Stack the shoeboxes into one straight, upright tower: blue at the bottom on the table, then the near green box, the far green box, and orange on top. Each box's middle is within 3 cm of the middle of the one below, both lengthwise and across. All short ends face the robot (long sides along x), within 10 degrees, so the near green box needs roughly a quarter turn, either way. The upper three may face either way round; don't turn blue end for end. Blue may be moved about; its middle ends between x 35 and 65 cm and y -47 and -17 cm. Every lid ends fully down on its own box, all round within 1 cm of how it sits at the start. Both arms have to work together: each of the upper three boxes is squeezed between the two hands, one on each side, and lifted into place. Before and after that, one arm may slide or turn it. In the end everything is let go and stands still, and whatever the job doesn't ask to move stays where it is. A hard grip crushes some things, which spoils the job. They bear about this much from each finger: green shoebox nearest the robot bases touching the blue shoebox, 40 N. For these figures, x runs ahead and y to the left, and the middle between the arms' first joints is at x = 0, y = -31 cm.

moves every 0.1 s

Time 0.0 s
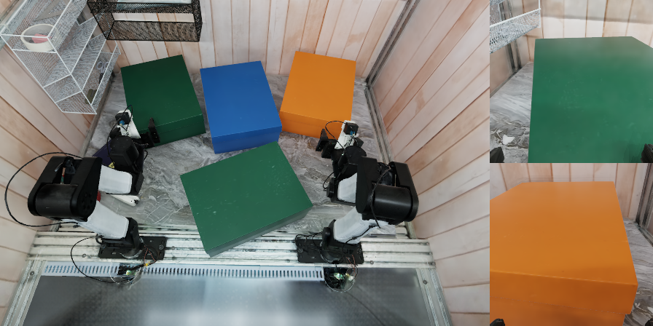C561 R583685385509514599599505490092 L414680392485511598599497515091

R500512497493501501500 L502513500492501501500
R499525494486502501500 L504525500485502503500
R489520493483502501500 L511517508481505505488
R479508492483501500500 L517510515477508508488
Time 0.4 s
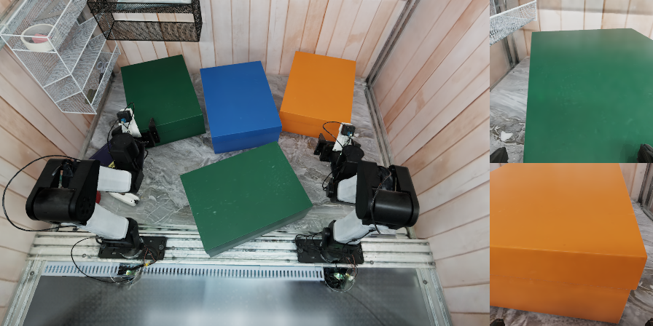C561 R580690383508525596599505490092 L415680393487517598599500514083

R471496494484500499500 L524504522475510510477
R471492495483500499500 L527500524475511511483
R482501495484502500500 L522503516480509508491
R480506492482502499500 L521505514480509508481
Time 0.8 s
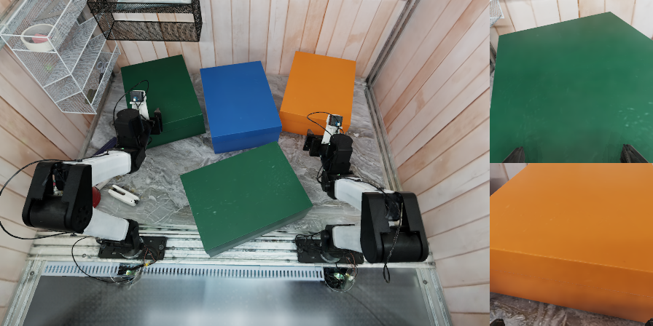C561 R570684384505534594600503494092 L423676401493532594599510504059

R475506491481501499500 L521508514480509509481
R473499492484500499500 L521504516483509508490
R473491494486500499500 L522504517483509508481
R473491492486501499500 L521509515482508508481
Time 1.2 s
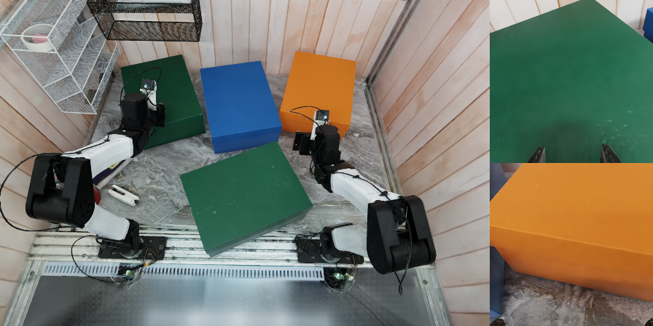C561 R559683383501547588600502498092 L429675407497544590598517494031

R468491491486499499500 L522509516482509508490
R465492490486499498500 L523508516482509509484
R466495489485499498500 L523508516482509509484
R467499489485499497500 L523509515482509509491
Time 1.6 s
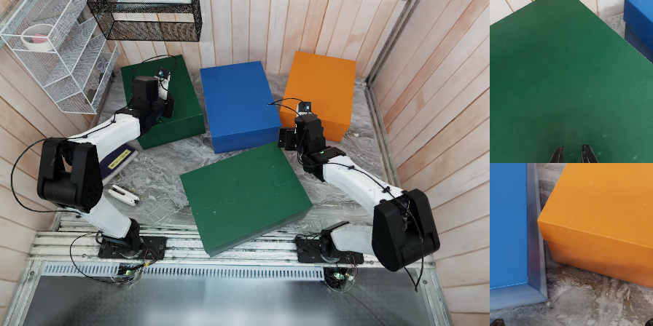C561 R545679382495557582600502504092 L436674414501556583596524483010

R467501488485499497500 L522510514482509509495
R466501487485499496500 L521512513481509509500
R467501487485499496500 L521512512481509509500
R467501487486499496500 L522513512481510509496
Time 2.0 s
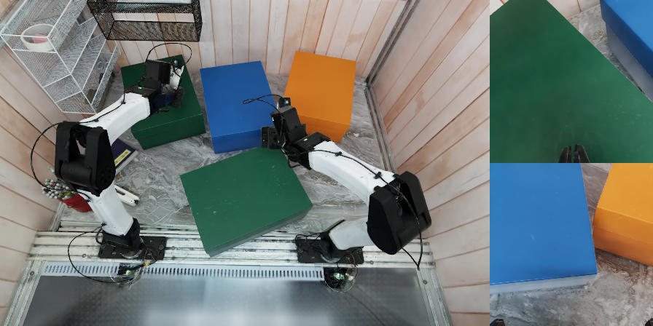C561 R531678379492568573600501510092 L444675422502567574592528472001

R467502487486499496500 L523515511481510509500
R468504486486499495500 L522515510481510509500
R467505487486499495500 L521515509482509508500
R470506488487500495500 L518515507484508507500
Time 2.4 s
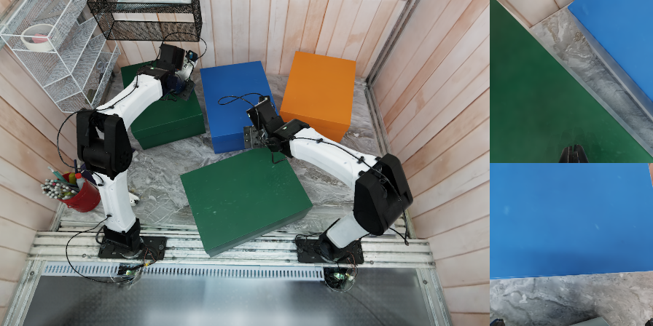C561 R517679377490577563599501514092 L451676429502576565586531461000

R474506489489500495500 L515514504486507506500
R480505490490500496500 L513514502487506506500
R485503492493500497500 L511511502490505504500
R487501495495500498500 L509508503493504503500
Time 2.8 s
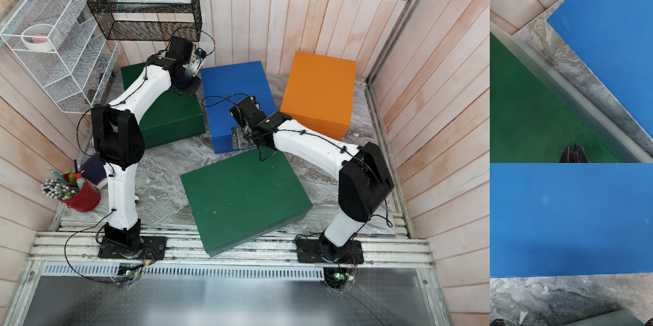C561 R509680376492582557599499515092 L455677432501581559583532454000

R488500497497500498500 L507507502495503502500
R489500498497499499500 L506506503497502501500
R490499499 L507505503498502501500
R491499499 L507505504
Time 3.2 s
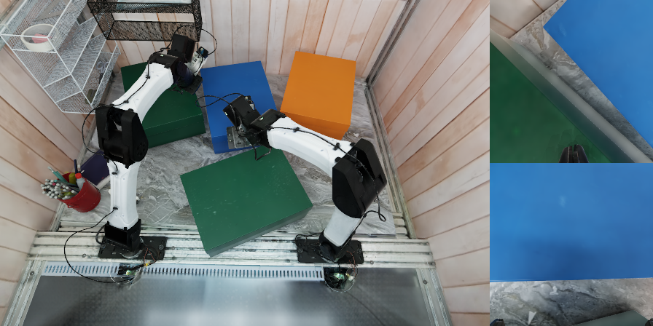C561 R506681376492583555599499516092 L456677434501581558582532453000

R490498499 L508504505
R489499498498499499500 L508504505
R492499498 L506505503
R496499498 L504506500
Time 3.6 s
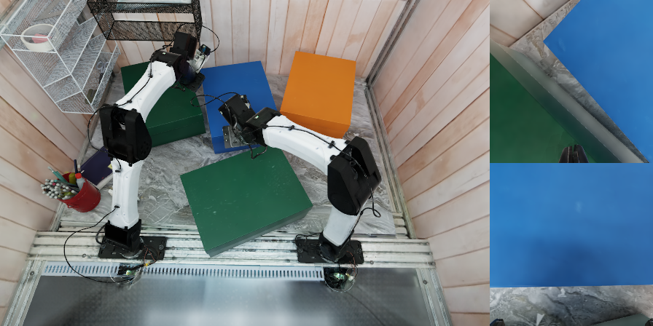C561 R503681377491583555599499517092 L458677436502581559582532453000

R498499497 L503507498497502500500
R499499497 L503506498
R498499498 L503506498
R498498498 L502505499
